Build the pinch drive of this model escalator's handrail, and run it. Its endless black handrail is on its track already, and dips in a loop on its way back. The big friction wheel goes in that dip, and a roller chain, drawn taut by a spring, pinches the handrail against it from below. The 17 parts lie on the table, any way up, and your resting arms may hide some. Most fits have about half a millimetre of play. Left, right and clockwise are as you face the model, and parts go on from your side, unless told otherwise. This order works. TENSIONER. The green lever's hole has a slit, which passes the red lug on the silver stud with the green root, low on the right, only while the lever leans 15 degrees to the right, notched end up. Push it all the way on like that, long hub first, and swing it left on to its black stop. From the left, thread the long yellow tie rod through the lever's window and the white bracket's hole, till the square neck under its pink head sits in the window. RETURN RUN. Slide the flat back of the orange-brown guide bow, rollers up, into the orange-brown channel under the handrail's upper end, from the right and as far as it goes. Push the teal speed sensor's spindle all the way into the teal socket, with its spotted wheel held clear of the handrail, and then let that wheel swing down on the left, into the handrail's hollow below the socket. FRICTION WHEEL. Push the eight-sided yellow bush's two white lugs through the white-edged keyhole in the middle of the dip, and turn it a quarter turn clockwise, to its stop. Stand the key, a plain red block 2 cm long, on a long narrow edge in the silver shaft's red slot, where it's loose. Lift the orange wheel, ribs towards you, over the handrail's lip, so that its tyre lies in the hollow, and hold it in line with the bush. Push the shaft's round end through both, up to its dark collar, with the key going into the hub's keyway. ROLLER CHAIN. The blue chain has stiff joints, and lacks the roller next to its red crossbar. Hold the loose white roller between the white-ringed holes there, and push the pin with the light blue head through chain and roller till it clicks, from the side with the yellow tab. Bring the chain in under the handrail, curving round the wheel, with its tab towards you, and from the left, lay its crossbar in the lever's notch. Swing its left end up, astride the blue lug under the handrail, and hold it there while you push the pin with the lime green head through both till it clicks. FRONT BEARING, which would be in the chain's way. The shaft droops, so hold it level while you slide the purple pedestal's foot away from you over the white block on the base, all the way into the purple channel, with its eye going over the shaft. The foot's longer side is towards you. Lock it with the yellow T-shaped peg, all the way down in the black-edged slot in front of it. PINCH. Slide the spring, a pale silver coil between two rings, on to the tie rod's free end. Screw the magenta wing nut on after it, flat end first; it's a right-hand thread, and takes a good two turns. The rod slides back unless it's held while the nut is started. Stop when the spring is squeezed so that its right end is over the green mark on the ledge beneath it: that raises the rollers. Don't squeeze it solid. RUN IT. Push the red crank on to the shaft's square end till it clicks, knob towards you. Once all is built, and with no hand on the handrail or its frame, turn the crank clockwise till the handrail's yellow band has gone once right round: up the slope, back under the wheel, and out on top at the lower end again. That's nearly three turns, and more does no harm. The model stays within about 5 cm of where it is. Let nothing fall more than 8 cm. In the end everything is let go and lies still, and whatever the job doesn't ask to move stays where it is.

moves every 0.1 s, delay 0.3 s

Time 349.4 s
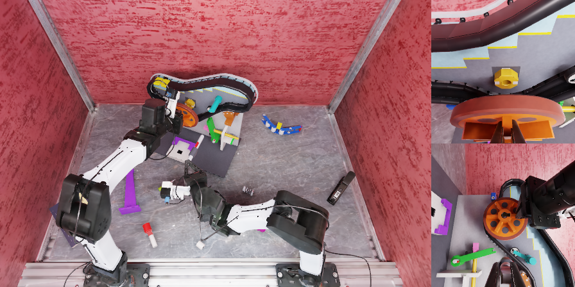C556 R478693359458501591497400499009 L471682407536539585592500461008

L499498498
L500498498
L500498498
L500499498
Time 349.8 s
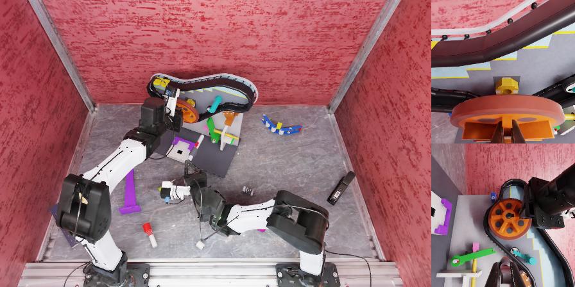C556 R478693359458501591497400499009 L471680408536536586592500461008

hold
L500502499
L500503499
L500503499
L500503499
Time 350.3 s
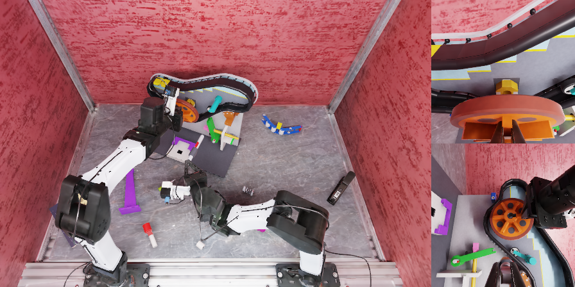C556 R478693359458501591497400499009 L471679408536535586592500461008

L500503499
L500503499
L500502500
L500502500
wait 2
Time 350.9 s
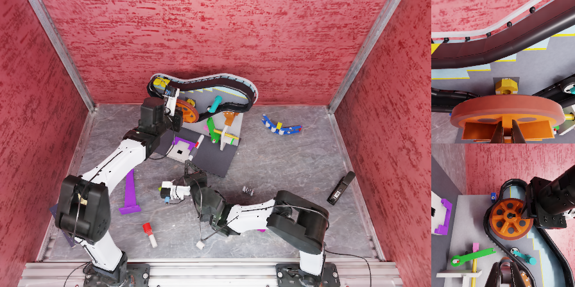C556 R478693359458501591497400499009 L471679408536535586592500461008

hold
L500501502501500500493
L501501503502501500493
L503502507
L505502510
L506502514
L508502518
L508504520
L508506519
L508507517
